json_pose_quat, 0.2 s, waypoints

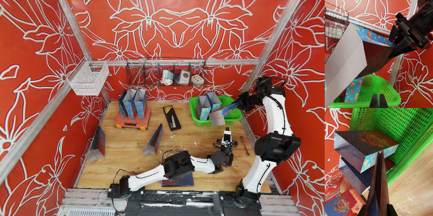R 450 -315 273, 48 34 -81, -66 -46 -59, 24. L 303 -252 218, 93 -18 32, -27 -93 25, 0. Camera -151 72 881, 67 6 -74, 7 -100 -2
{"right": {"position": [0.450, -0.315, 0.273], "rotation": [0.277, -0.842, 0.440, -0.142], "gripper": 0.024}, "left": {"position": [0.303, -0.252, 0.218], "rotation": [0.184, 0.581, 0.022, 0.793], "gripper": 0.000}}

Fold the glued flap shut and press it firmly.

{"right": {"position": [0.448, -0.320, 0.265], "rotation": [0.267, -0.839, 0.456, -0.126], "gripper": 0.020}, "left": {"position": [0.294, -0.262, 0.225], "rotation": [0.196, 0.569, -0.001, 0.799]}}
